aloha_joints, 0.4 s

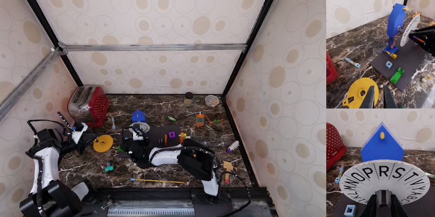R joints 68 111 65 16 60 27, 304 75 159, 96 9 -27, 9 -100 -1, 19. L joints 36 61 44 -55 60 69, 242 304 207, 65 -61 -45, -68 -73 1, 14. Camera -127 -56 885, 64 -1 -77, -1 -100 0
[0.627, 1.062, 0.768, -0.954, 1.056, 1.202, 0.15, 1.195, 1.942, 1.134, 0.276, 1.041, 0.473, 0.20]

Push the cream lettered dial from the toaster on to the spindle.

[0.627, 1.062, 0.768, -0.954, 1.056, 1.203, 0.15, 1.192, 1.939, 1.137, 0.265, 1.014, 0.484, 0.06]
